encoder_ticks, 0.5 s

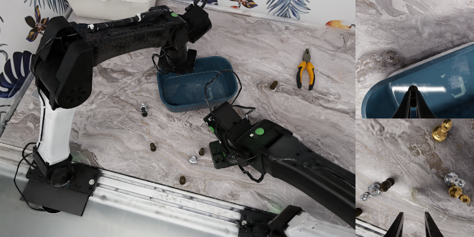R joints 53 73 44 -48 6 24, 158 -124 72, 20 10 -98, 48 -88 0, 29. L joints -36 122 99 -56 -8 -37, 388 63 74, 23 0 -97, 5 -100 1, 10. Camera -49 -50 722, 39 11 -92, 25 -97 -1
2654,2884,2548,1501,2117,2316,29,1641,3431,3175,1413,1958,1623,10

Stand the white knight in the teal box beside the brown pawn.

2653,2884,2548,1502,2116,2314,30,1639,3444,3175,1413,1950,1618,0
